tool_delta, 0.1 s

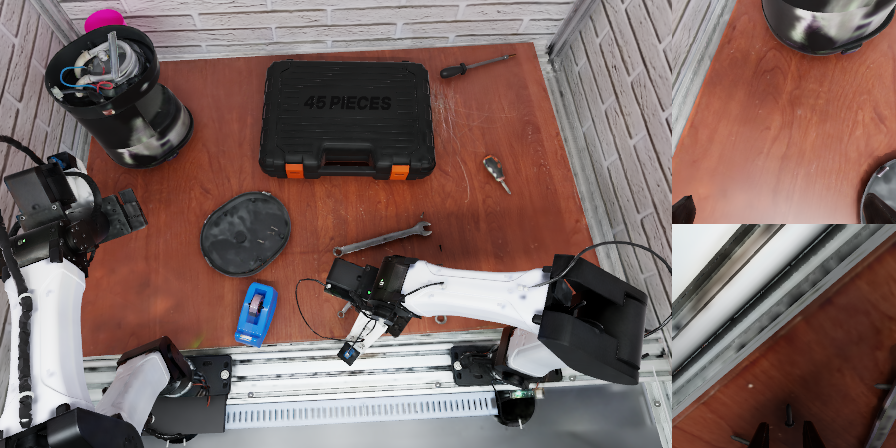R 90 830 126, 0 100 0, -79 0 61, 19. L -396 691 275, -20 83 52, 93 -1 38, 94. Camera 856, 1 94 35, 100 -1 0

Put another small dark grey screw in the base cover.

R503503511500501501501
